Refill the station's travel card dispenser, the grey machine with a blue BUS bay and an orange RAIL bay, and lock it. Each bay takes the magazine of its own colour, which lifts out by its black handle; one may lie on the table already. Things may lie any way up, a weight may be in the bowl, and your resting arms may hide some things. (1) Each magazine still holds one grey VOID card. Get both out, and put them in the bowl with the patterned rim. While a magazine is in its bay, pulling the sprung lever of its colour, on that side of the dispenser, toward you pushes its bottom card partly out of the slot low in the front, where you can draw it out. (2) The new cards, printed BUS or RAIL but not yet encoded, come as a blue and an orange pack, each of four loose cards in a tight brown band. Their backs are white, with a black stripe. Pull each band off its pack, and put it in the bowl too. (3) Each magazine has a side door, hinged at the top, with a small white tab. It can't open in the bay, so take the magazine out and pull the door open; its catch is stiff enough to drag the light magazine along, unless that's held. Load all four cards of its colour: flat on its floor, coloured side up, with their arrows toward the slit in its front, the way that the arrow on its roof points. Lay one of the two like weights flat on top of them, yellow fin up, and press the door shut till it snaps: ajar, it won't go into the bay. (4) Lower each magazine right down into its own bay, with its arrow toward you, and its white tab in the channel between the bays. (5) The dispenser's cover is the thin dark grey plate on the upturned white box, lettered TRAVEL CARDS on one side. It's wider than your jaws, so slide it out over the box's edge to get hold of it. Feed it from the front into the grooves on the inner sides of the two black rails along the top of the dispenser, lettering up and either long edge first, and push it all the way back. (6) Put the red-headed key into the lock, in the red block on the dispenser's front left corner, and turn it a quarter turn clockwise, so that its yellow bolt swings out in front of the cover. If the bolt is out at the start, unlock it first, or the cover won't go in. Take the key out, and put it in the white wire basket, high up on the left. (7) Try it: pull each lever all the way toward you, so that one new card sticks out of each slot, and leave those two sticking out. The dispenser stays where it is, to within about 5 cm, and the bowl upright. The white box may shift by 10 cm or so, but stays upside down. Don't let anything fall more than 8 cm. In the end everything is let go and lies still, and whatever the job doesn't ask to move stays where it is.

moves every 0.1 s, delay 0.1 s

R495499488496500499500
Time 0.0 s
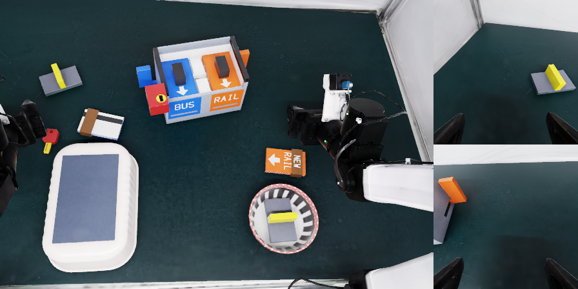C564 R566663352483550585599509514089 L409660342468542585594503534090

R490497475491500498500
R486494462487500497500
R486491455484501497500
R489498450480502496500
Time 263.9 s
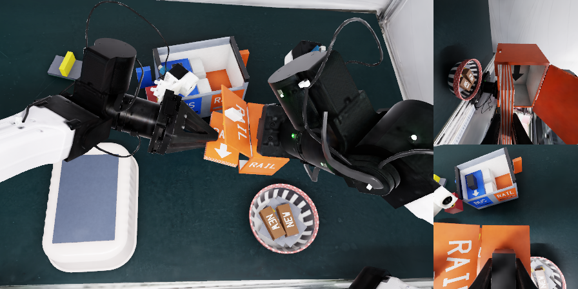C564 R532619316482580558598519504022 L511630315597520484521402503010

L501491507503497498491
L501491506503497498491
L501492506503497498491
R500502499 L500493505503498499491
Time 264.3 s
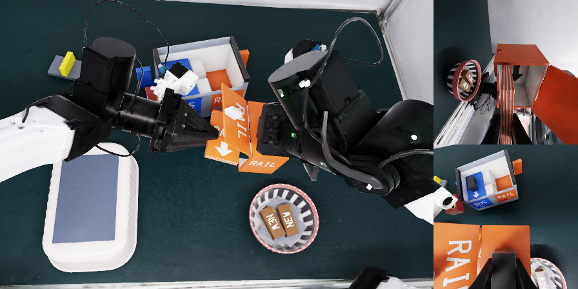C564 R532619316482579559598520503022 L511629315597520485520402503010

R500502498 L500494504503498499491
R500503497 L500494503
R500502498 L500494502
R500503497 L500494501
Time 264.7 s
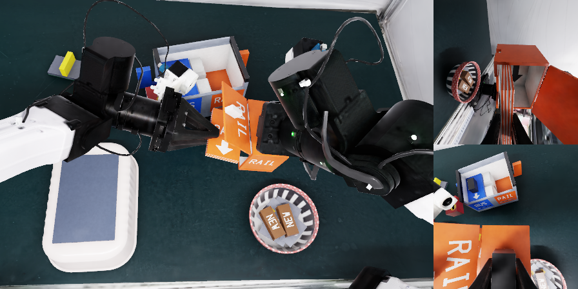C564 R532619317482579559598520503022 L511629316597520486520402503010

R500503497 L500495501
R501503497 L500496500
R501503498 L500498500
R501503498
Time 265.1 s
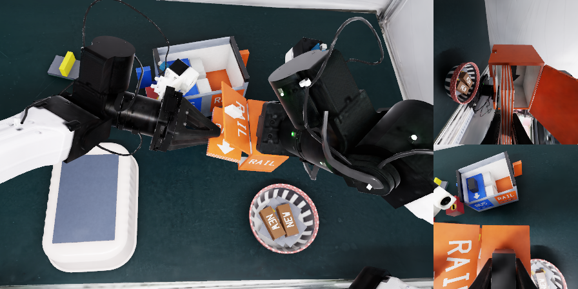C564 R532619317482579559598520503022 L512628316597519487520402501010

R501503498
R501503498
R501502498
R501502498
R501502498
R501502498
R501502498
R500502498
R501502498
R501502499 L502500500501495500491
R500502499 L504500499502489500491
L507501499503487500491
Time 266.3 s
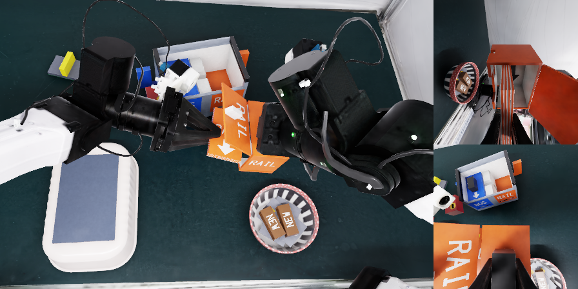C564 R532619316482580558598519504022 L512628314598520490520402501010

L508500501503487499491
R500499503 L511502503502489499491
R500498503 L512506503500490500491
R499498503 L515509502500492500491
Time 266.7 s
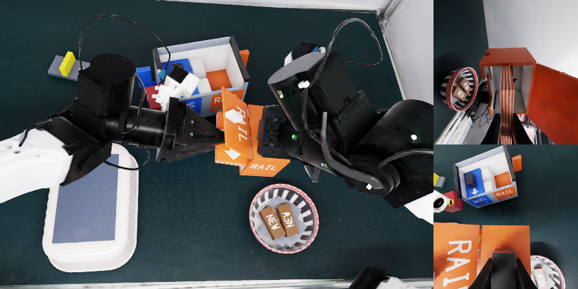C564 R532620315483580557598518503022 L515627313598519498519402499010

R499498503 L515512501499493500491
R498498503 L511513502498495501491
R498498503 L510517502497496502491
R499498503 L510522501496497503491
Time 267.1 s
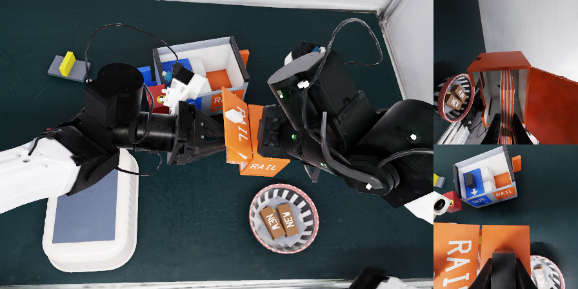C564 R532620315483580557598519504022 L519626313599517503517401496010

R499498503 L511524500495498503491
R499498502 L511526501495498503491
R500498502 L510527501494499504491
R499499502 L509527501494499504491
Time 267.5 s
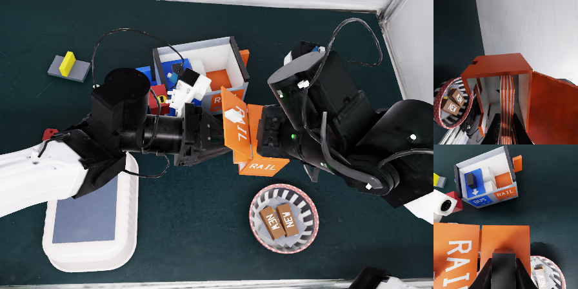C564 R532620315482580557598519504022 L521627313599516504516401495010

R500499502 L509527501494499504491
L508524500494499504491
L506522500494499504491
L504520500494500504491
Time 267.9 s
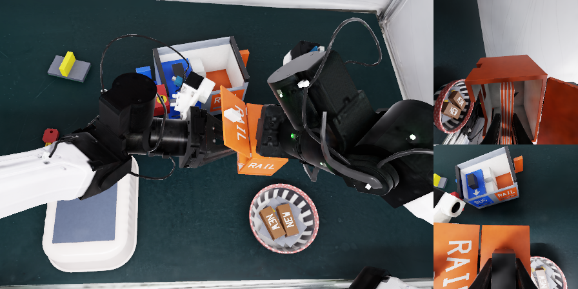C564 R532619316481580557598520504022 L523629313599516505516401496010

L504520500494500504491
L504520500495500504491
L503520500494500504491
L502517499495500504491
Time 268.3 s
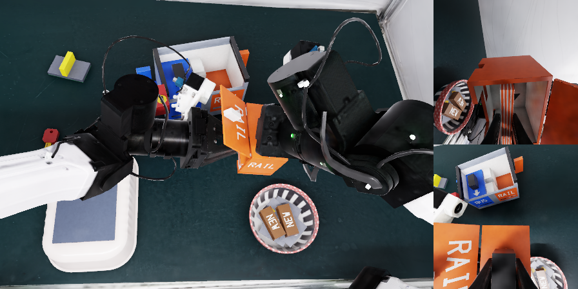C564 R531619316481580558598520504022 L523631313598517505517402497010

L501511499496500502491
L500505498
L500505498
L500504498
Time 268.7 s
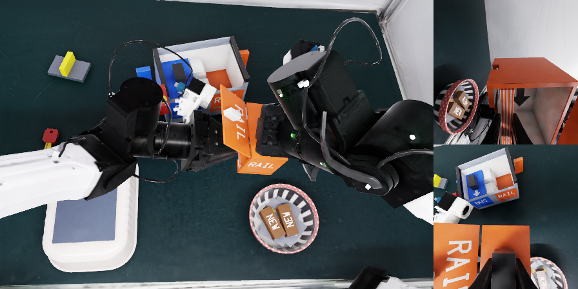C564 R531619316481580558598520504022 L524633313598518505518402500010

L500503498
L500503498
L500502498
L500502498
L499502499
L499502499
L499502499
L499502499
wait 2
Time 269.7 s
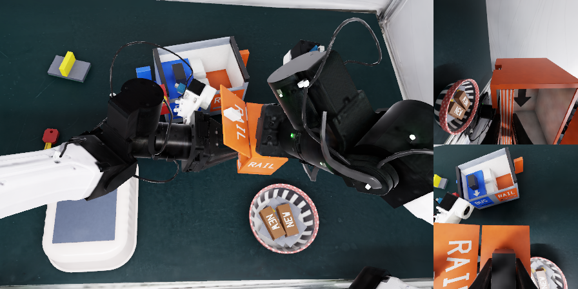C564 R531619316481580558598520504022 L524634313598519505519402501010

hold
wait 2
L500500500500501500525
L500500500500501500525
L500500500500501500520
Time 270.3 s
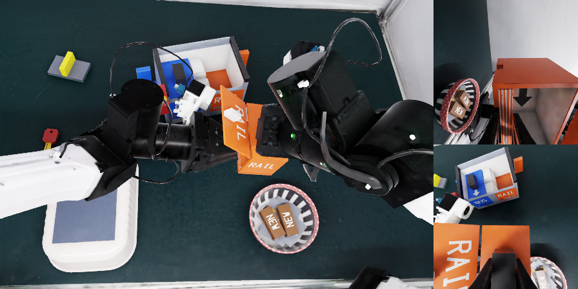C564 R532620316482580557598519504022 L524634313598519505519402501034

hold
R499498501
R499498501
L488497500
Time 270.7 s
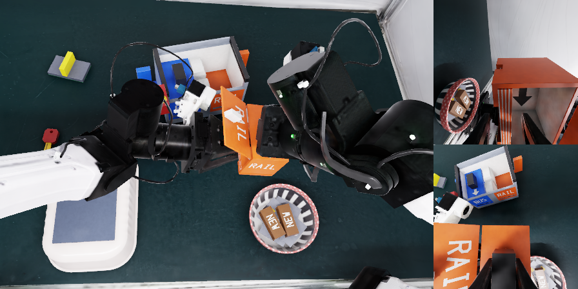C564 R532620315482580557598519504022 L524634313598519505519402501034

L476494501501500500500
L464492500
L457485499
L453479496504500499500
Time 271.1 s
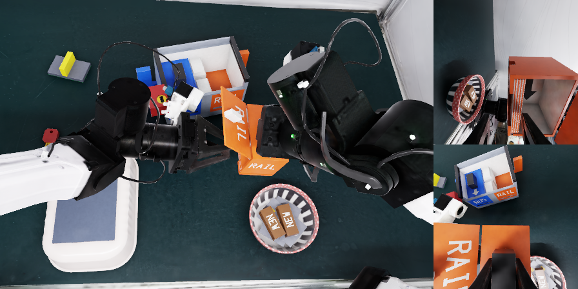C564 R532620315482580557598519504022 L515635314598521506521402504034

L449479495504501499500
L452489501508499504500
L457499508511497508500
L462509514514496513500
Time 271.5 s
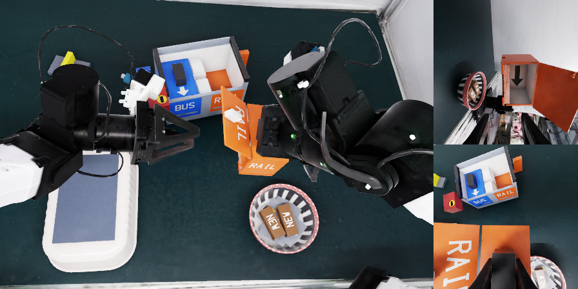C564 R532620316482580557598519504022 L500630316597522511522403498034

L463513518517494515500
L461511525521492517500
L459508530524490518500
L459506533526489518500
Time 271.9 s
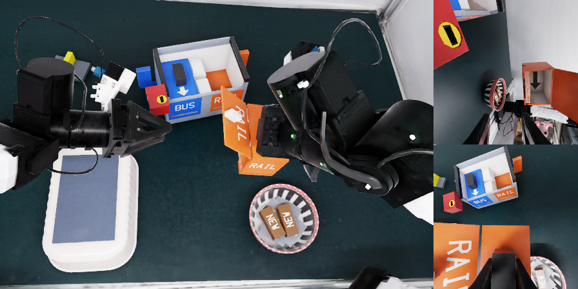C564 R532620316482580557598519504022 L487637323591535522538408489034

L460507532525490518500
L460508532525490518500
L460509533525490518500
L461511532524489518500
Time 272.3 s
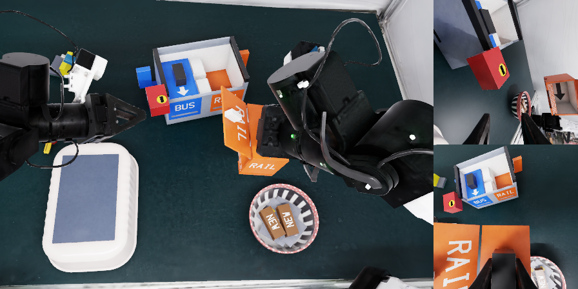C564 R532620316482580557598519504022 L475642332581543539554419476034

L462514531522489517500
L462517531521490517500
L462518532522489517500
L459519535523489518500
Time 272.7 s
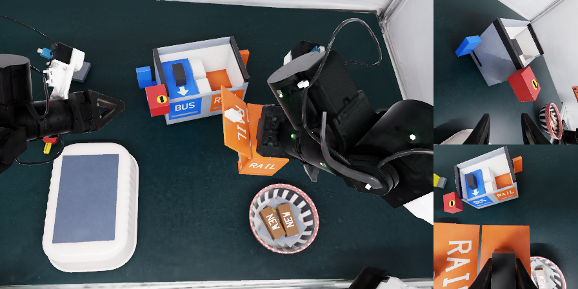C564 R532619316482580557598519504022 L464648339570548554569434470034

L457518537525488519500
L457515539526488519500
L459512537526488518500
L458511538527488518500
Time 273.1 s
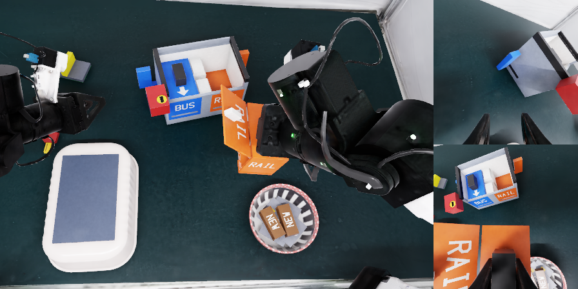C564 R532619316482580558598520504022 L452658348555548568582452468034

L456511540528488519500
L456510539527488519500
L458506536527488518500
L460503535527488518500
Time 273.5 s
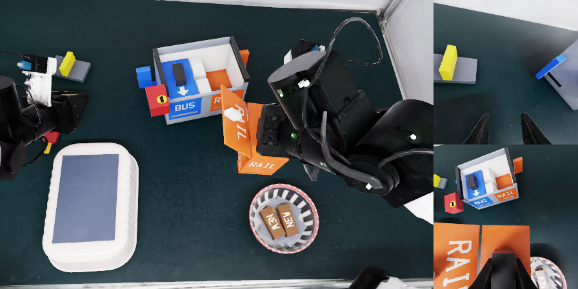C564 R532619316482580558598520504022 L440668357540544580591472470034

L459502535528488518500
L463499532525489516500
L467491531524491514500
L478479524521494510500
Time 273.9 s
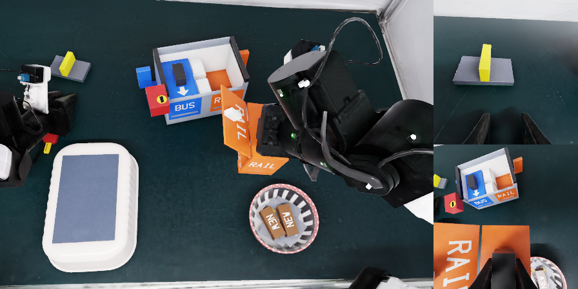C564 R532619316482580558598520504022 L430676364527535590596491475034

L486480515515495506500
L492481509510497504500
L494484507508497503500
L495488506506497502500
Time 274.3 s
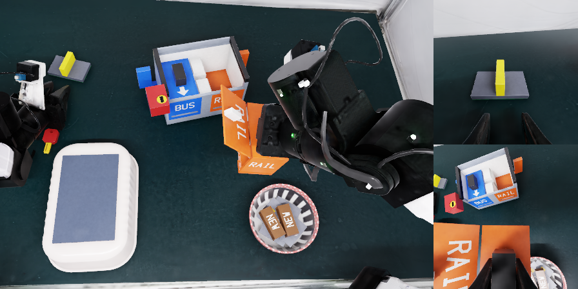C564 R532619316482580558598520504022 L428674366524529593597497476034

L495489506505497501500
L496491505504498501500
L497494503
L499497501
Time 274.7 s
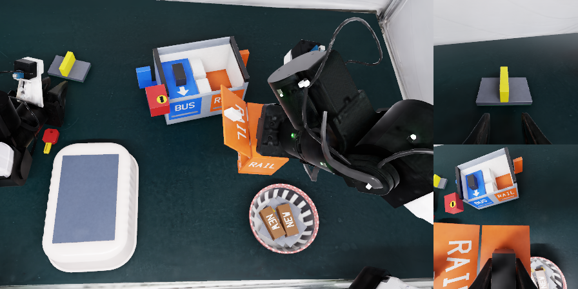C564 R532619316482580558598520504022 L427671367522525594597499478034

hold
hold
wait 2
L503502507
L506504514
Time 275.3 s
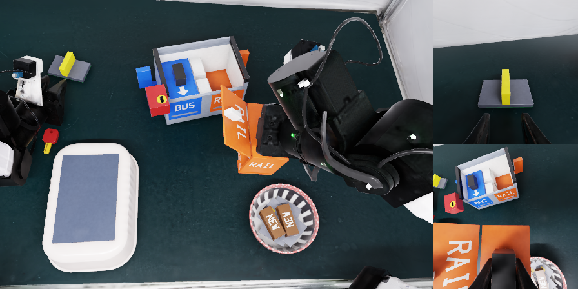C564 R532619316482580558598520504022 L426671368521524595598500478034

L506505513
L506511511497500499500
L507515508495501499500
L508515510495501499500
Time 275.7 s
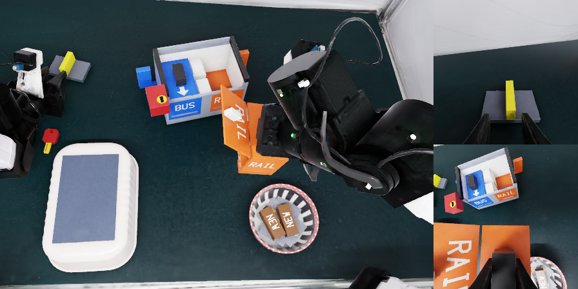C564 R532619316482580558598520504022 L426670373520521596598501479034

L507514508495500499500
L507514506495500499500
L506514505495500499500
L506515506495500498500
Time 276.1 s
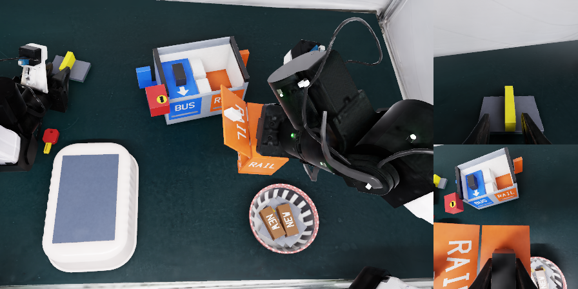C564 R532619316482580558598520504022 L427670376521521596598502479034

L506514506495500498500
L506514504495501498500
L505513501495501498500
L504512499495501498500
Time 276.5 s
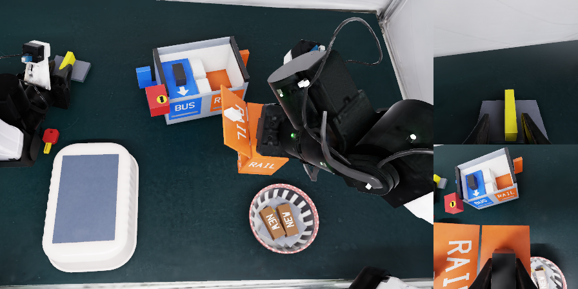C564 R532619316482580558598520504022 L428671378520522596598502479034

L504512498496501498500
L504511498496501498500
L504509499496501499500
L504505499
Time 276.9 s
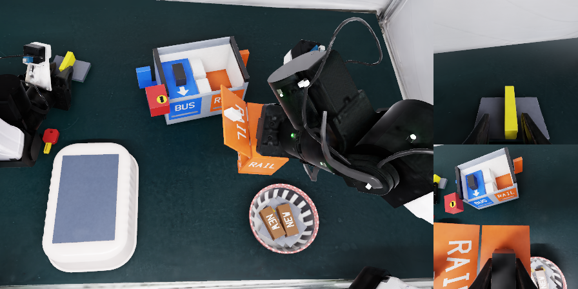C564 R532619316482580558598520504022 L428674378520525595598500479034

L503501500499500499466
L502499500500500499466
L500498500501500500486
L500498500501500500488
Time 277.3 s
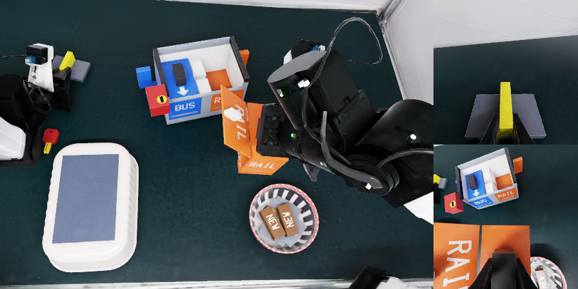C564 R532619316482580558598520504022 L429674378521526594598499479012

L500498500501500501488
L500499500501500501488
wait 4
L500486500
L500473500
L505461491500504501490
L511450482500509501490
L518445475502514502490
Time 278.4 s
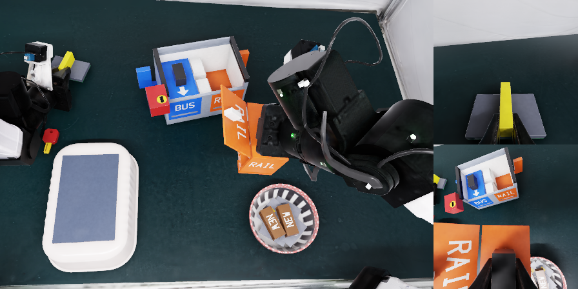C564 R532619316482580558598520504022 L430670375523529593597498477012

L523448472503517502490
L525458468501519502490
L526466466499520502490
L531465463499523502490
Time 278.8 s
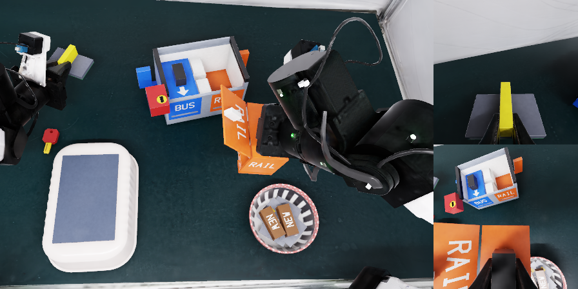C564 R532619316482580558598520504022 L436657368537528589592500462012

L535461459499525503490
L536461459500526503490
L536465460500525502490
L538470458499526502490
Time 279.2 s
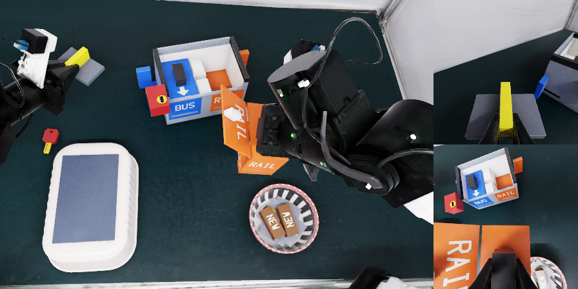C564 R532619316482580558598520504022 L446645358554529579582502443012

L540472456498528502490
L541470457499528502490
L539466461501527502490
L541464461503528502490
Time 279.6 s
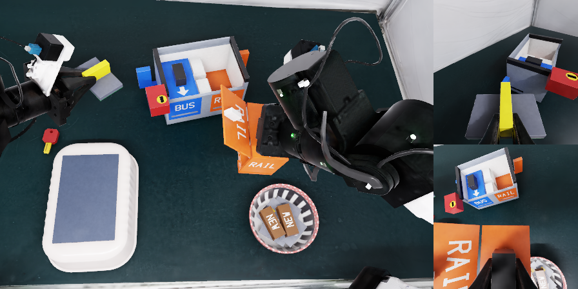C564 R532619316482580558598520504022 L459638346573533560563502422012

L544463458504530502490
L544466458504529502490
L541469459504528502490
L538471460504526502490
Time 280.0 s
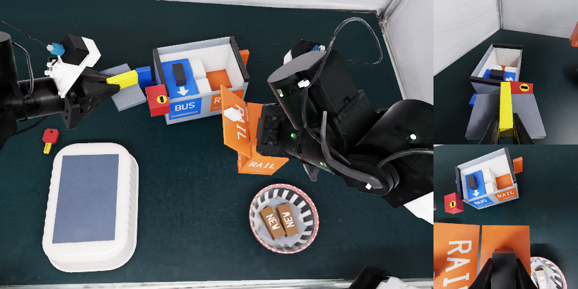C564 R532619316482580558598520504022 L471632338584534542543505410012

L537473461504526502490
L539473460505526502490
L540474460505527502490
L539479460504526502490
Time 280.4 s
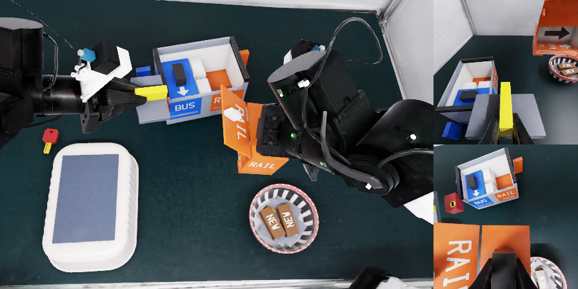C564 R532619316482580558598520504022 L485626329590537522519511402012

L538484462503525502490
L540490461502526504490
L543491459502527505490
L537492463501524504490
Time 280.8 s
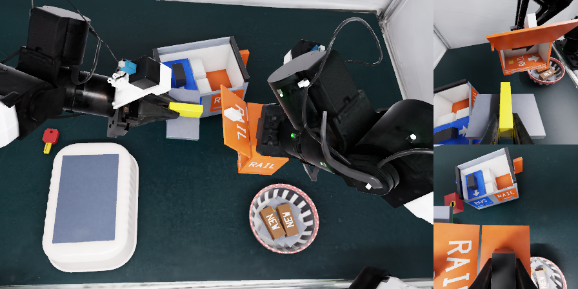C564 R532619316482580558598520504022 L500623321591541501493517402012

L527493467501520503490
L511495478499512502490
L502495486498507501490
L497493492498504499490
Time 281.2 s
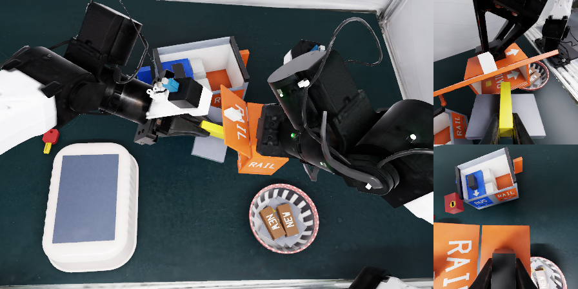C564 R532619316482580558598520504022 L508623314588545488477518404012

L497492494498503499490
L498491495498502498490
L498491495498502498490
L498492495498502498490
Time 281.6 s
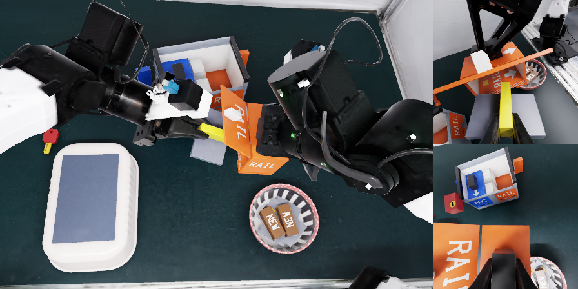C564 R532619316482580558598520504022 L507623314588546487476518404012

L499492495499502498490
L500493496
L500495497
L500496499
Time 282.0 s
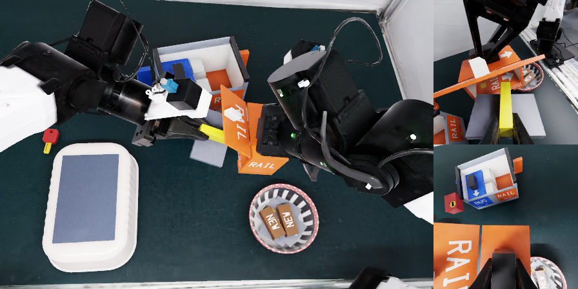C564 R532619316482580558598520504022 L507622312588544484475516405012

L500497500
L500497500
L500497500
L499498500
L499498500
L499498500
L500498500
L500498500
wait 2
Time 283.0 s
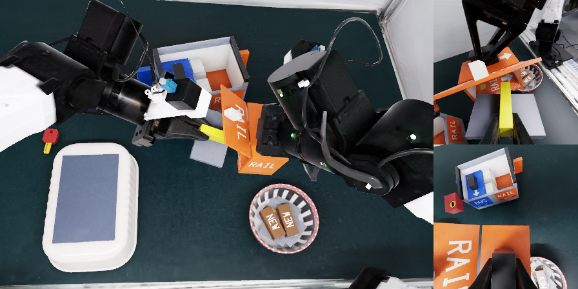C564 R532619316482580558598520504022 L507621312588544484475517405012

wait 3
L508501501
L515502502501499501490
L514502504
L516506504
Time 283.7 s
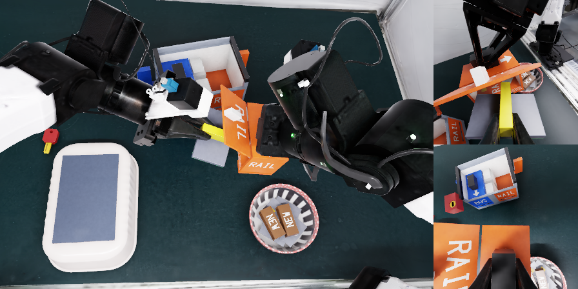C564 R532619316482580558598520504022 L509620312589543484474519405012

L515512506499497502490
L512514510494496503490
L509515514490495504490
L506515514490495504490
